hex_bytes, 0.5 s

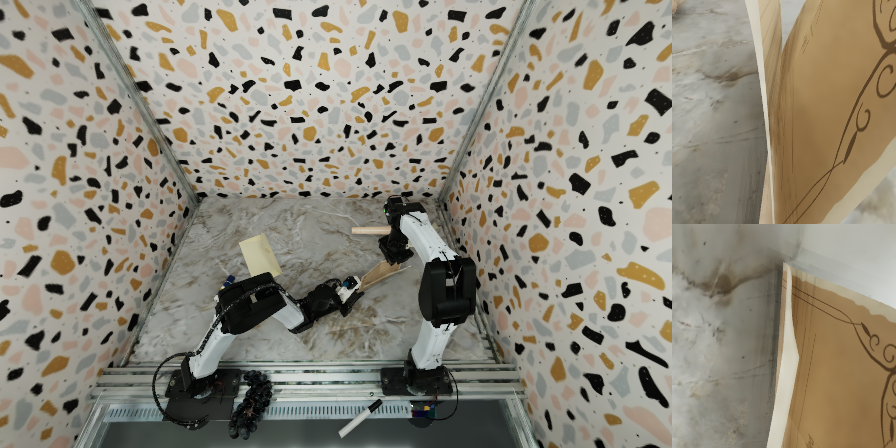R 196 756 462, 0 100 -1, 52 -1 -86, 11. L 91 850 397, 83 27 49, 50 0 -86, 22. Camera 883, 1 77 64, 100 -1 0

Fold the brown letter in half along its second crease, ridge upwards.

8017B458F8168077FDAED80C80180280C804805D3E
